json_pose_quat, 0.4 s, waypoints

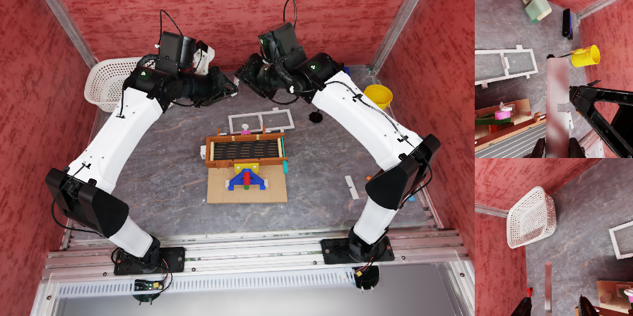R 396 4 319, 62 50 -61, -12 -70 -70, 35. L 361 41 312, 40 -70 -59, -17 -69 70, 18. Camera -133 34 831, 49 0 -87, -5 -100 -2
{"right": {"position": [0.396, 0.004, 0.319], "rotation": [0.341, -0.878, 0.179, -0.283], "gripper": 0.035}, "left": {"position": [0.361, 0.041, 0.312], "rotation": [0.393, 0.892, 0.001, 0.223], "gripper": 0.018}}

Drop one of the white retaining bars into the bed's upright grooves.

{"right": {"position": [0.410, 0.015, 0.315], "rotation": [0.348, -0.873, 0.176, -0.293], "gripper": 0.036}, "left": {"gripper": 0.000}}
